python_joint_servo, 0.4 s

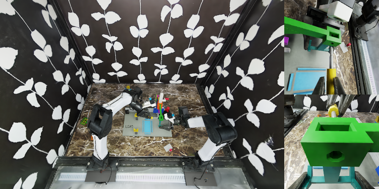R joints 14 100 33 16 -70 -50, 259 -80 88, 0 97 -26, 100 0 2, 67. L joints -29 110 88 -63 52 47, 263 8 167, -33 -72 -61, -88 1 47, 13. Camera -124 59 883, 63 0 -77, 1 -100 1
right.servo_j([0.246, 1.747, 0.578, 0.279, -1.222, -0.874])
right.gripper.move(0.067)
left.servo_j([-0.508, 1.918, 1.533, -1.100, 0.900, 0.824])
left.gripper.move(0.013)

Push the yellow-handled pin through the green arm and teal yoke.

right.servo_j([0.248, 1.716, 0.570, 0.291, -1.214, -0.857])
right.gripper.move(0.026)
left.gripper.move(0.000)
